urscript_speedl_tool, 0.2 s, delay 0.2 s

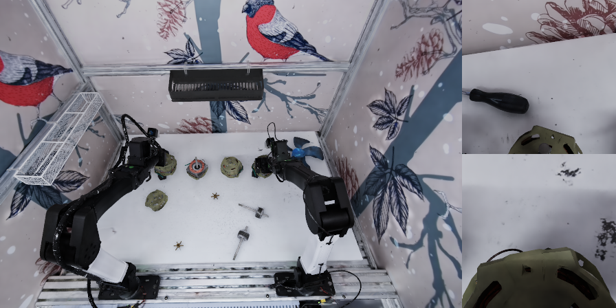R 153 784 591, -19 75 64, 98 10 17, 93. L -312 680 586, 1 52 86, 99 11 -7, 31. Camera 880, -1 77 64, 100 1 0

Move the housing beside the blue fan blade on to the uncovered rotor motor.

speedl(in_tool([0.000, 0.000, 0.000, 0.00, 0.00, 0.00]), a=5) # right
rq_move(64) # right
speedl(in_tool([0.000, 0.000, 0.000, 0.00, 0.00, 0.00]), a=5) # left
rq_move(167) # left
